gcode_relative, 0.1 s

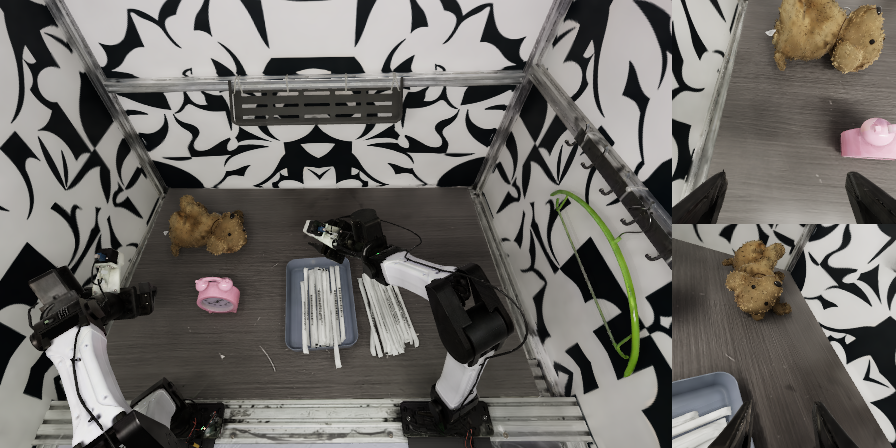R 403 -6 170, 51 77 -37, 83 -34 44, 40. L 229 412 187, 69 6 -72, 9 -100 1, 83. Camera -144 -61 894, 63 0 -78, 0 -100 -1

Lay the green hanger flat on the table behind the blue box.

T1 G91 G1 X6.5 Y-26.0 Z9.8 A-1.5 B-3.6 C-3.5 S39.4
T2 G91 G1 X0.0 Y0.0 Z0.0 A0.0 B0.0 C0.0 S83.7
